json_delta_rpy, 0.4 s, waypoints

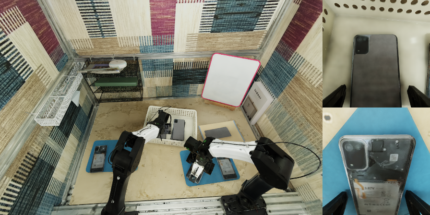R 192 -141 21, 0 -1 -100, 64 76 -1, 91. L 474 33 28, 56 -12 -82, -20 -98 0, 91. Camera -72 88 879, 65 -7 -76, -14 -99 -2

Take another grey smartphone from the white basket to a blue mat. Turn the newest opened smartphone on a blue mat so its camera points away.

{"right": {"position": {"x": 2.2, "y": -0.2, "z": -2.4}, "rotation": {"roll": -0.2, "pitch": 0.1, "yaw": 0.5}, "grip": 0.99}, "left": {"position": {"x": -5.6, "y": 3.3, "z": -9.6}, "rotation": {"roll": 0.4, "pitch": 0.4, "yaw": -0.1}, "grip": 0.99}}
